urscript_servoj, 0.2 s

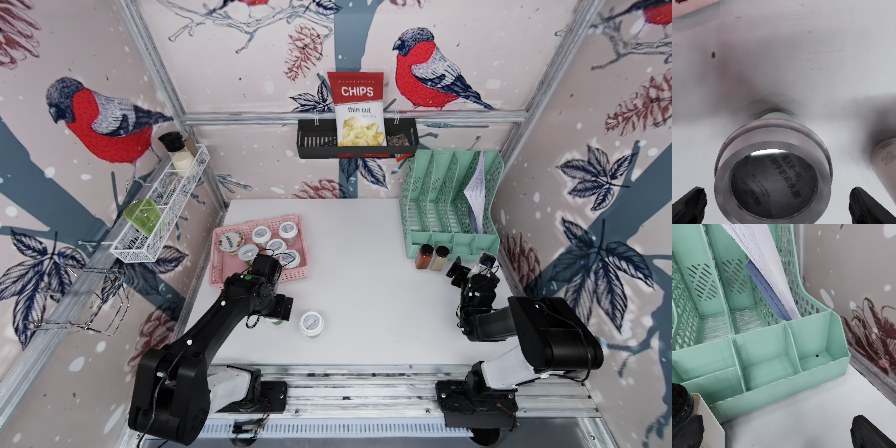R joints -1 88 11 65 23 9, 348 -372 118, 90 -39 -21, -41 -91 -9, 85. L joints -11 69 42 -52 0 -3, 212 261 83, 18 -2 -98, -14 -99 0, 85. Camera -123 64 878, 65 1 -76, 0 -100 -1
servoj([-0.0227, 1.5431, 0.1978, 1.1356, 0.3971, 0.1597]) # right
rq_move(0) # right
servoj([-0.1995, 1.2000, 0.7387, -0.9127, -0.0050, -0.0594]) # left
rq_move(2) # left

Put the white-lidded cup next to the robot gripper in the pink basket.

servoj([-0.1893, 1.2304, 0.6940, -0.7938, -0.0065, -0.0588]) # left
rq_move(0) # left
